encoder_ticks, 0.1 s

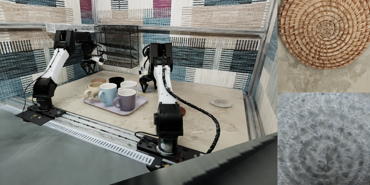R joints 28 152 144 -72 -6 -37, 472 -35 14, 8 17 -98, 90 -43 0, 93. L joints 18 142 139 -87 6 85, 462 432 73, 2 -10 -100, -92 -38 2, 93. Camera -446 -425 395, 82 42 -38, 46 -89 0
2367,3779,3682,1228,1979,1633,93,2249,3669,3635,1062,2114,3018,93

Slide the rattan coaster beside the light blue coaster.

2367,3779,3682,1228,1979,1633,93,2245,3653,3630,1063,2130,3025,93
